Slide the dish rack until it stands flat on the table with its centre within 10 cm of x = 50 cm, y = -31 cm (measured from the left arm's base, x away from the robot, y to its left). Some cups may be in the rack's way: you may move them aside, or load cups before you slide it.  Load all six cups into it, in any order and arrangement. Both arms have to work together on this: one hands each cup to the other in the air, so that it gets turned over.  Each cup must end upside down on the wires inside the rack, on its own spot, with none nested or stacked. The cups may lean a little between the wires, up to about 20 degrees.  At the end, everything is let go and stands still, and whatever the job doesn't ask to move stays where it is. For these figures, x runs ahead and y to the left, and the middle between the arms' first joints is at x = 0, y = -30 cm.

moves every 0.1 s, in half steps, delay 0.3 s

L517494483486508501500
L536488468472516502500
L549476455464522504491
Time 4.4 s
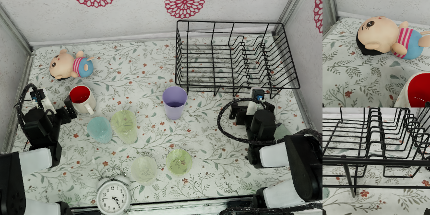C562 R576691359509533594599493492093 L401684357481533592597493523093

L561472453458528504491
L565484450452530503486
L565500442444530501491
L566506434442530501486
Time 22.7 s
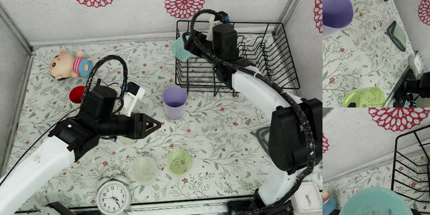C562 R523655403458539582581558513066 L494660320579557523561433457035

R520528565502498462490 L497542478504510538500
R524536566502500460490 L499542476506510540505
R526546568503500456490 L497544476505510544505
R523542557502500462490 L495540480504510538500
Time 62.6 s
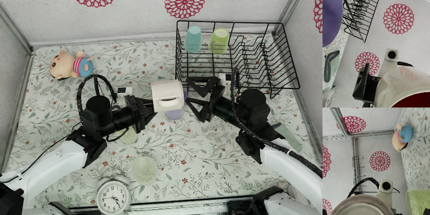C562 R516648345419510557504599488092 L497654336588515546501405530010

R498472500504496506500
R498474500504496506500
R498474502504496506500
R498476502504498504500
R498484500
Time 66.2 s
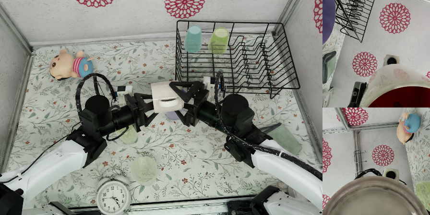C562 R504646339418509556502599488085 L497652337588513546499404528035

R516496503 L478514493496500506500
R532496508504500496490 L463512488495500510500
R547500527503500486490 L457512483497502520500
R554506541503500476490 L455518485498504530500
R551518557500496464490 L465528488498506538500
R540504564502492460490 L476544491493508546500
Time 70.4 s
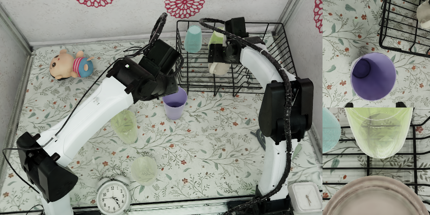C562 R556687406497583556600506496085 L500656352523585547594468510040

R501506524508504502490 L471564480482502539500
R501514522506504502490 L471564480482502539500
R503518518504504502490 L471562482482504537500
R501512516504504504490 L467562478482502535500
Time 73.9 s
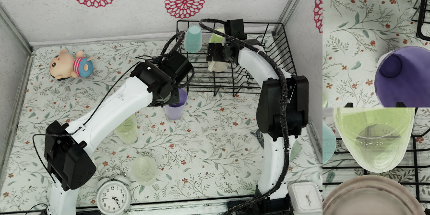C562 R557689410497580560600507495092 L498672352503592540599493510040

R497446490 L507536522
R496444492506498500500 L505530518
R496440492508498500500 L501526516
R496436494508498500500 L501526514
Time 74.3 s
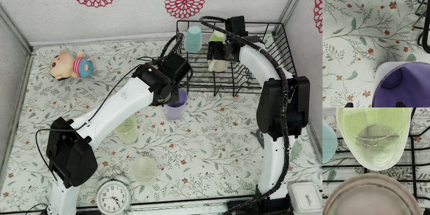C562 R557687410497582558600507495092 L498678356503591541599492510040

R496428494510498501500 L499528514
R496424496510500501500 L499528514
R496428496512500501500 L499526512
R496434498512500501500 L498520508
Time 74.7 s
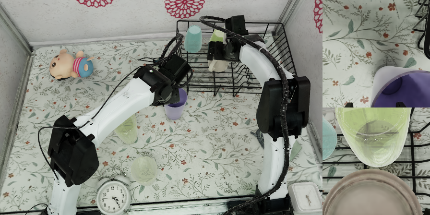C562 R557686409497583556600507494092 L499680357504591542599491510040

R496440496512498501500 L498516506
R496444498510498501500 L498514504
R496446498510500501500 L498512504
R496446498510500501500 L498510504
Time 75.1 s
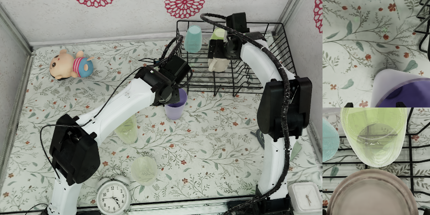C562 R557684409497582557600507495093 L499682358504591542599491510040

R494448500512498501500 L498510504
R494460502510498499500 L498508504
R496484502
R496506504
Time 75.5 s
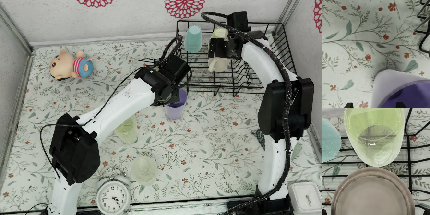C562 R557679408497581559600507495092 L499682358504591541599491509040

R498514504 L502496500
R498514504 L502496500
R500514504 L502496500
R500514504 L502496500
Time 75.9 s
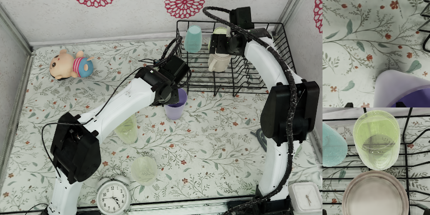C562 R557675408497579561600508495093 L498683358504592540599492509040

R500514502 L502496500
R500514502 L502496500
R500516500 L500496500
R498516500 L502496500
R498514500 L502496500
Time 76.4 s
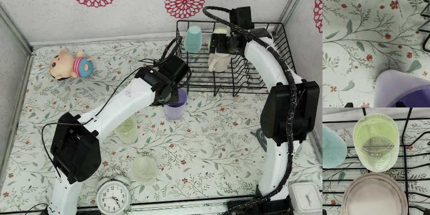C562 R557675409497578562600507495093 L498683358504592540599492509040

R500512498 L502496500
R500506498
L500496500
L500496500
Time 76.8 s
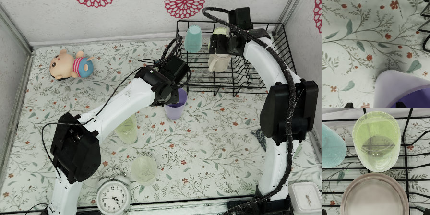C562 R557676409497579561600507495093 L498683358504592540599492509040

L500496500
L500496500
hold
L500496500502500500460
L502496500502500500460
L500496500502500500481
L498498500500500500494
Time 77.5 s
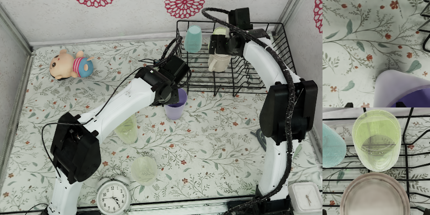C562 R557676409497579561600507495093 L498683358504592540599492509019

L498498500500500500494
L498498500500500500494
R489494475499502512500 L485484483
R481484453501502524500 L472470466500500498494
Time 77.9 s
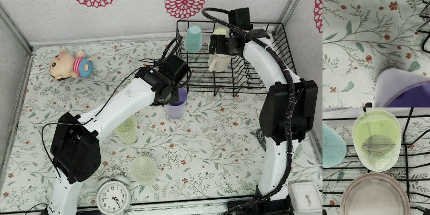C562 R557677409498579561600507495093 L499683359504591540599492509006

R468468430502500536500 L468456462499498488494
R458428429511500545500 L472440466499496476494
R450402437519500549500 L485434481500494462494
R446404437521500553500 L492438492499492456494
R456430459516500541500 L500458498498494464494
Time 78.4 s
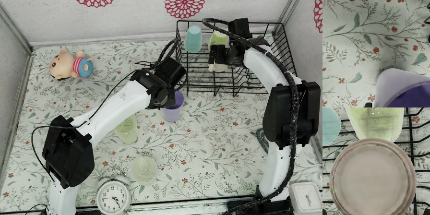C562 R556682398491583555599515492093 L495680353506592539599490509006

R456442455512500541500 L510462501498494460494
R455444451512500543500 L514464499497494454494
R460452456510498537500 L512468499498496460494
R457436451512498541500 L510456501501494456494
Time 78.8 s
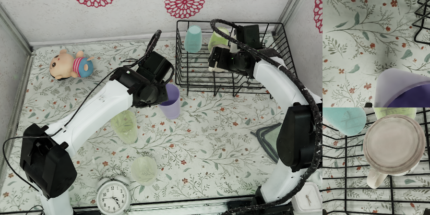C562 R551673389478577560594534491093 L492673353519590539596474513006

R453428451516498543500 L514450499501494450494
R460442456512498537500 L514458497500496458494
R457440447512496539500 L512456497501494454494
R455436447514496543500 L514454495503494448494
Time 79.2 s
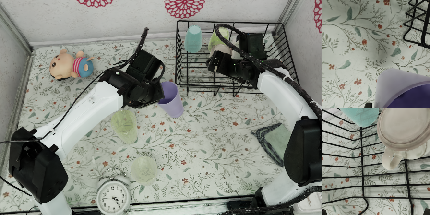C562 R547671380467572561587549490093 L492671351532587537590460518006

R461448454510496537500 L512462495503496456494
R457440449512496539500 L510456493503496452494
R455434447514498543500 L512448493505496446494
R463448454510496537500 L513456491505498454494
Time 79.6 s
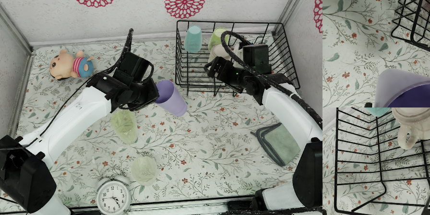C562 R542668370457565562578562489093 L490669349544582537581446524006

R461442448512496539500 L511452489505498450494
R457436445512496543500 L515446491507498446494
R463448452510496537500 L511454491505498454494
R461440446512496539500 L509450488505498450494
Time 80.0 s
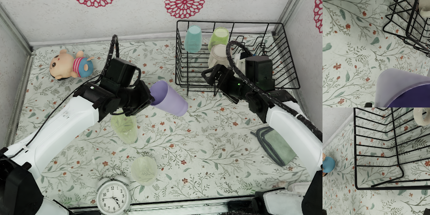C562 R538663362448557564568573490093 L490666347556574538569433528006

R459436446512498543500 L513444489507498444494
R467450452510498535500 L511450489507500454494
R463442448510496539500 L509446488507500450494
R463438444512498543500 L511438489509498446494
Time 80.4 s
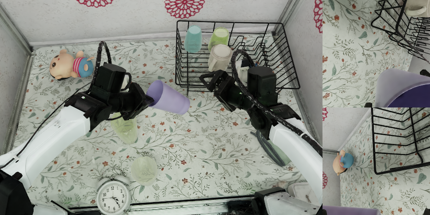C562 R534660353441547565555583491093 L488665344567563540554423532006

R471450452510498535500 L507446488509500452494
R469444446510498539500 L507442486509500450494
R471438448512502541500 L507434486511500447494
R478450459510502535500 L505442488513500455494
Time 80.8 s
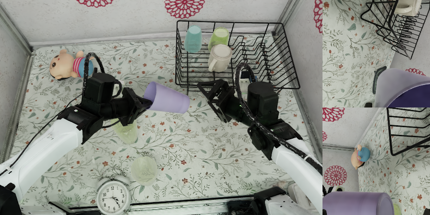C562 R528657342433536565541591492093 L487664341575552542538415537006

R477446455510502535500 L503440484511500453494
R482444463510504535500 L505434488513500455494
R482450459508506533500 L501438486513500455494
R490454473508506527500 L503440490514502465494
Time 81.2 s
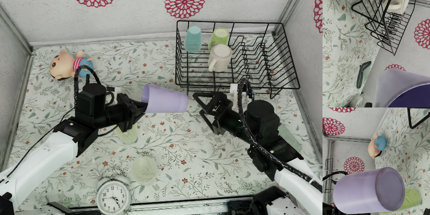C562 R524652334428524565527596494093 L487662339581539544521411540006

R495456484509506523500 L502442492516504467494
R497462486509506521500 L501444490516504471494
R495464482509506521500 L499450488514504471494
R493468482509504519500 L499452488513504475494
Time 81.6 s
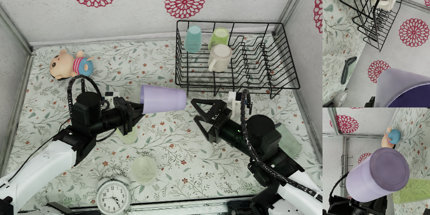C562 R520648328425515565515599495093 L486660337584528547507409541006

R497462486509506519500 L501452490513504477494
R501460490509506517500 L501454490515504479494
R499462488509504517500 L499456488515504479494
R499466488509504517500 L499458488513502481494
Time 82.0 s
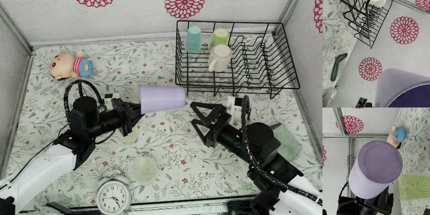C562 R519648325425511566509599494093 L486658336585521548499409541006

R501470490509504515500 L499458488513504483494
R502472496507504510500 L498458492515504485494
R504472500508504508500 L500462492515504489494
R504472502508502508500 L500468492515504491494
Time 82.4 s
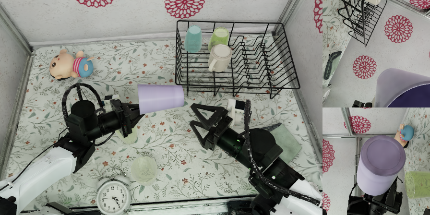C562 R518646322425506566504600495093 L486657335586516549493409542006

R502472500510502509500 L500470492512504493494
R502472500510500507500 L500472494512504493494
R502476498508500506500 L500478496510504495494
R502482498506500504500 L500486498506502496494
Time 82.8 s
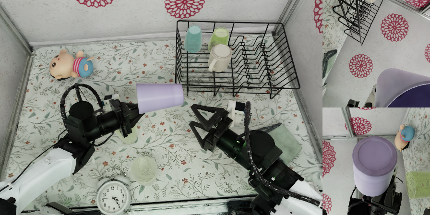C562 R518646322426505567503600496093 L486656335586513549491409540006

R500488498 L500496500
R500494500
hold
L500504500
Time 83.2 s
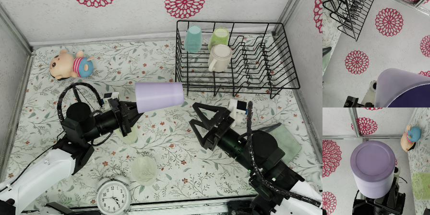C562 R518643322426501567500600499093 L486652334587508548489407536006

L500504500
L500504502
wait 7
R483494523
R467486548
R458476564
R459466560506500504500
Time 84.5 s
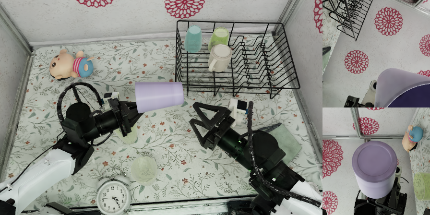C562 R518643322426501567500600499093 L486652334587508548489407536006

R462460542512498509500
R466458528513498511500
R471464522512498509500
R475468519510498509500
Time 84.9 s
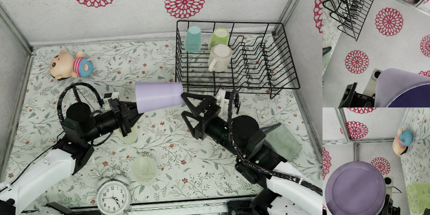C562 R511647333427508568505600493093 L486653334587508548489407536006

R479470515510498507500
R481472513508498506500
R483474513508500506500
R483474513508500506500
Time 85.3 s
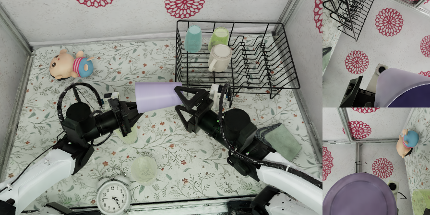C562 R507646336426506567504600495093 L486653335587508548489407536006

R483478513508500504500
R487478511506500504500
R492476508506502504500
R496476504506502504500
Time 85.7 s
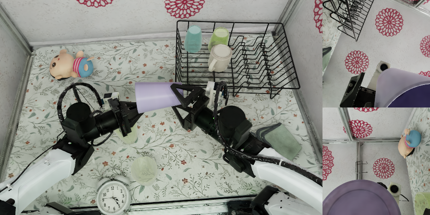C562 R505646338426505567503600495093 L486653335587509548489407536006

R498478504506502504500
R500480504506502504500
R500480504506502504500
R500484504
